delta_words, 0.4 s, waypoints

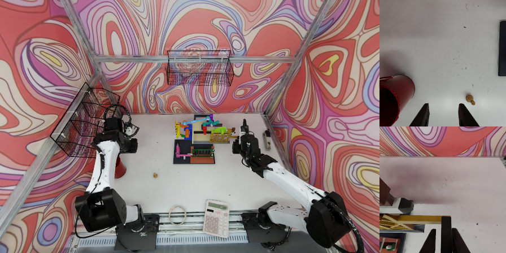R 272 702 484, 0 51 86, 100 -1 1, 17. L -291 690 426, 4 91 40, 100 -5 1, 32. Camera 890, 1 77 64, 100 -1 0

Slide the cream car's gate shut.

R left 36 up 6 away 1 tipaway 1 tipleft 1 close 1 L right 0 open 1
